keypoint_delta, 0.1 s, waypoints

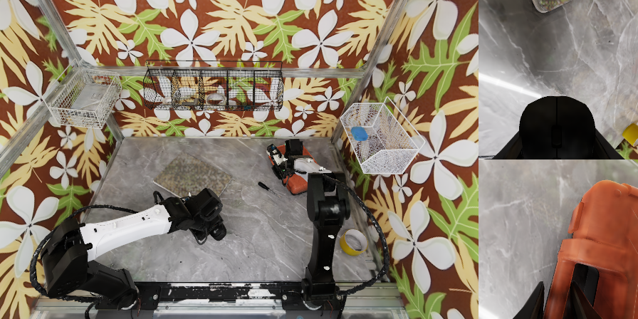R 185 845 629, -21 84 50, 80 -15 58, 26. L -84 785 328, 33 91 24, 74 -40 54, 57. Camera 882, 1 78 63, 100 -1 0

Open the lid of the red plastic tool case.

R500498501503499505495499500 L500500501481512484519490513
